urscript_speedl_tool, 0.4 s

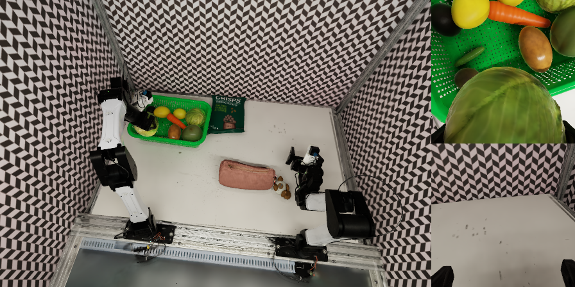R 402 861 471, 19 17 97, 98 2 -19, 93. L -289 788 566, 20 94 29, 89 -4 -46, 89. Camera 978, 2 86 51, 100 -2 0

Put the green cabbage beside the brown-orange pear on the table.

speedl(in_tool([0.000, 0.000, 0.000, 0.00, 0.00, 0.00]), a=5) # right
rq_move(0) # right
speedl(in_tool([-0.110, 0.022, -0.023, -0.03, -0.07, -0.02]), a=5) # left
rq_move(124) # left
